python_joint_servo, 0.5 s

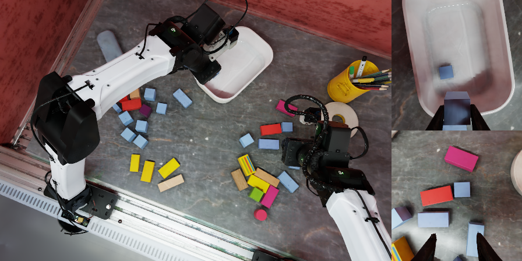R joints 15 88 51 -26 -3 1, 337 -206 83, 43 15 -89, 27 -96 -3, 46. L joints -24 120 101 -46 6 8, 452 85 114, 33 -26 -91, -56 -83 3, 29. Camera 125 13 786, 21 7 -97, 35 -94 1
right.servo_j([0.270, 1.534, 0.887, -0.449, -0.048, 0.017])
right.gripper.move(0.046)
left.servo_j([-0.411, 2.100, 1.759, -0.806, 0.106, 0.143])
left.gripper.move(0.029)

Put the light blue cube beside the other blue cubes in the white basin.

right.servo_j([0.216, 1.470, 0.758, -0.375, -0.011, 0.028])
left.servo_j([-0.444, 2.153, 1.852, -0.792, 0.015, 0.006])
left.gripper.move(0.018)
